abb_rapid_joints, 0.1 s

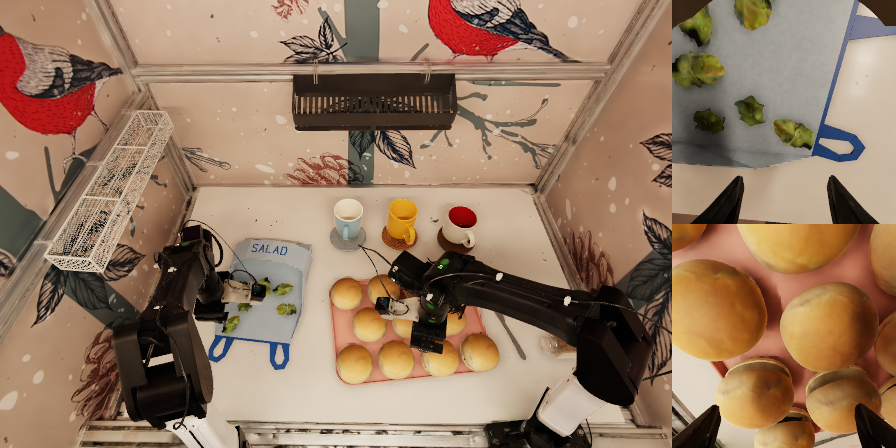R joints 42 97 70 -64 4 -29, 227 -116 95, 2 -5 -100, 94 -34 3, 92. L joints 8 102 74 -59 3 103, 330 346 90, 4 -3 -100, -100 8 -4, 62. Camera -74 108 897, 61 -5 -79, -10 -99 -1
T_ROB_R: MoveAbsJ [41.9,96.9,70.2,-63.8,3.6,-28.5], vmax, fine, tool0;
T_ROB_R: g_MoveTo 92.3;
T_ROB_L: MoveAbsJ [8.1,101.7,74.4,-59.1,2.7,102.8], vmax, fine, tool0;
T_ROB_L: g_MoveTo 61.8;

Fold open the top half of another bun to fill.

T_ROB_R: MoveAbsJ [40.8,101.1,74.4,-65.5,3.8,-31.5], vmax, fine, tool0;
T_ROB_R: g_MoveTo 92.6;
T_ROB_L: MoveAbsJ [8.1,103.0,70.7,-56.3,1.1,103.9], vmax, fine, tool0;
T_ROB_L: g_MoveTo 62.1;
